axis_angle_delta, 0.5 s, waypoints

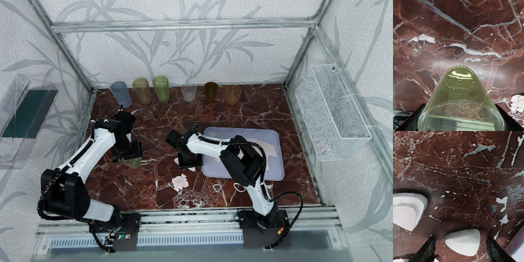R 241 -8 17, -1 -1 -100, 15 -99 1, 58. L 241 243 122, -1 0 -100, 22 -98 0, 72. Camera -132 -36 963, 51 0 -86, -2 -100 -1

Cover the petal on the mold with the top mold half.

right position: 0.1 0.0 -0.3; rotation: -0.60 0.52 0.61 0.2; gripper: 5.6
left position: 0.0 0.0 0.0; rotation: -0.10 -0.06 -0.99 0.1; gripper: 5.2
